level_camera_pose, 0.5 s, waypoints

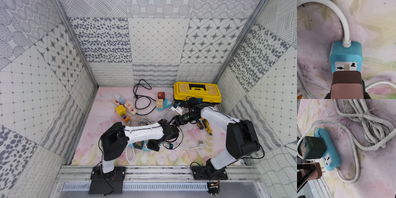R 164 734 381, -78 62 -8, 53 72 45, 88. L 20 772 260, -28 95 10, -22 4 -98, 27. Camera 868, 1 78 63, 100 -1 0
R541683345422562492553572545088 L505693315472595510478504402027

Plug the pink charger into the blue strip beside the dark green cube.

L500693314466594508478500402000
